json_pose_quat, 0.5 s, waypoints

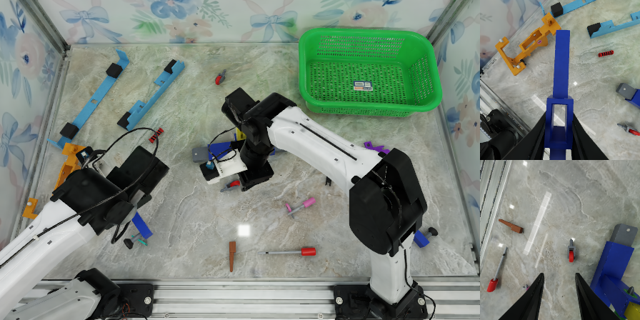R 266 6 100, -21 28 -94, 91 40 -8, 46. L 204 261 163, 36 32 -88, 63 -78 -3, 30. Camera -2 0 844, 39 1 -92, 0 -100 -1
{"right": {"position": [0.266, 0.006, 0.100], "rotation": [0.167, -0.543, -0.821, -0.059], "gripper": 0.046}, "left": {"position": [0.204, 0.261, 0.163], "rotation": [0.097, -0.914, -0.320, -0.230], "gripper": 0.030}}

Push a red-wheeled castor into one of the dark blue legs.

{"right": {"position": [0.280, 0.016, 0.077], "rotation": [0.044, -0.556, -0.830, -0.009]}, "left": {"position": [0.206, 0.259, 0.172], "rotation": [0.087, -0.913, -0.319, -0.237], "gripper": 0.000}}
